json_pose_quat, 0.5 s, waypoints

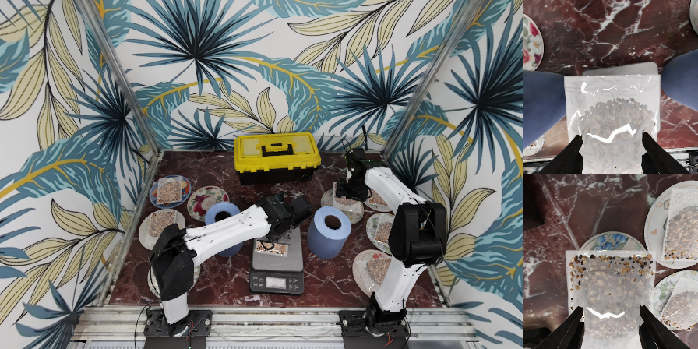R 415 -288 96, 23 -7 -97, -20 -98 3, 59. L 234 10 143, 29 0 -96, -13 -99 -4, 59. Camera -97 54 880, 62 -1 -78, 0 -100 1
{"right": {"position": [0.415, -0.288, 0.096], "rotation": [0.026, 0.987, -0.100, 0.121], "gripper": 0.059}, "left": {"position": [0.234, 0.010, 0.143], "rotation": [0.010, -0.987, 0.069, -0.146], "gripper": 0.059}}

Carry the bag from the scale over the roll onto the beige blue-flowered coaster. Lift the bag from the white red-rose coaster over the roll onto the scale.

{"right": {"position": [0.430, -0.292, 0.050], "rotation": [0.014, 0.984, -0.080, 0.159], "gripper": 0.045}, "left": {"position": [0.238, -0.006, 0.098], "rotation": [-0.005, -0.985, 0.051, -0.167], "gripper": 0.045}}
